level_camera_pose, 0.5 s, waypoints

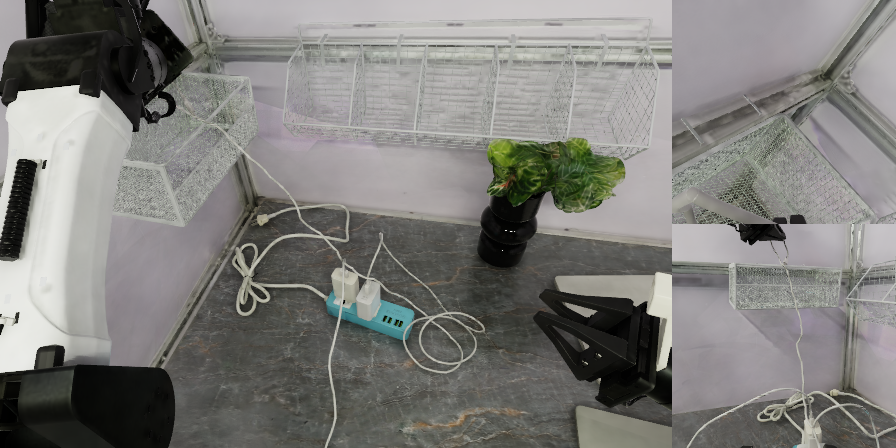R 205 379 250, -82 -25 52, 53 1 85, 30. L -254 184 522, -28 30 91, 80 -45 39, 3. Camera 640, -5 68 73, 100 7 0
R551595312418475552553501585030 L437546381472530591580455539003

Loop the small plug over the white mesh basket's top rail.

R551595312418476552554501584030 L440557379476546585568445549000
